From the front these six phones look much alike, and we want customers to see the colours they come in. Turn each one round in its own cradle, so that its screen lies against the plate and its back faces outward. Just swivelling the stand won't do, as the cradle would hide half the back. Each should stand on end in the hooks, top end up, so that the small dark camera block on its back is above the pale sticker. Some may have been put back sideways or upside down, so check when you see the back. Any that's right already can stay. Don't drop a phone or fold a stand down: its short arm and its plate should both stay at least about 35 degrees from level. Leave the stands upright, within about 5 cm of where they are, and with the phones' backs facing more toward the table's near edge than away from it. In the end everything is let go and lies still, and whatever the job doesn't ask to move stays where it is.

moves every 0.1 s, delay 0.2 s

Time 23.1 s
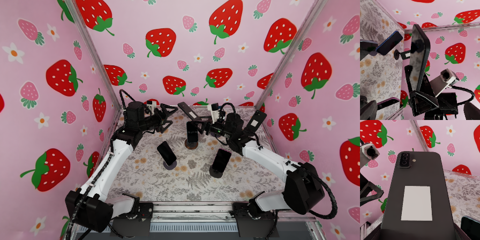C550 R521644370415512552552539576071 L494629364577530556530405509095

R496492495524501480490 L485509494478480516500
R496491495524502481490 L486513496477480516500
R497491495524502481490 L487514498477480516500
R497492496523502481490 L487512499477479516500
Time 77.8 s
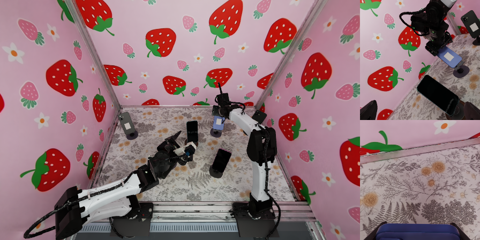C550 R572687420514574565598500480071 L510646342556506583563561453094

R495497498505499501490
R498498497503500501490
R500499497501500500490
R499499497
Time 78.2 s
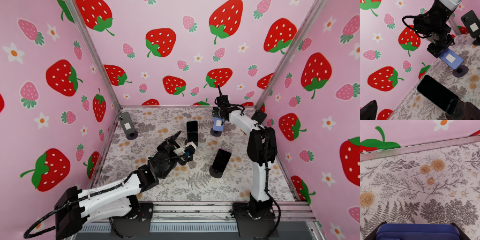C550 R573688420514573567598500479071 L510646342556506583563561453094

R498499497
R498499497
R498499497
R499499497
R500499497
R500499498
R500499498
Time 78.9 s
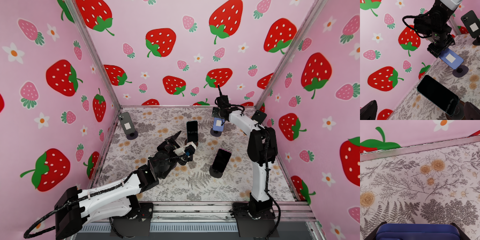C550 R573688420514573567598500479071 L510646342556506583563561453094

hold
hold
hold
hold
